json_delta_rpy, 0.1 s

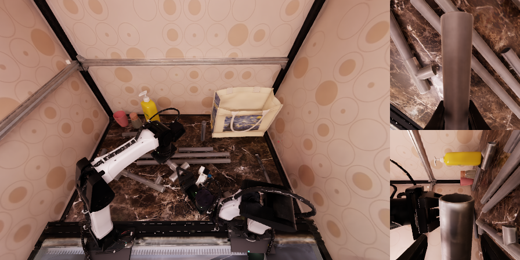R 220 0 161, 83 55 -2, -2 0 -100, 66. L 300 74 160, 15 13 -98, 70 -71 1, 26. Camera -55 -51 795, 64 -4 -77, -6 -100 1

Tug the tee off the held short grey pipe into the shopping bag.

{"right": {"position": {"x": -0.5, "y": 0.1, "z": -1.1}, "rotation": {"roll": -0.3, "pitch": 0.3, "yaw": 0.0}, "grip": 0.25}, "left": {"grip": 0.00}}
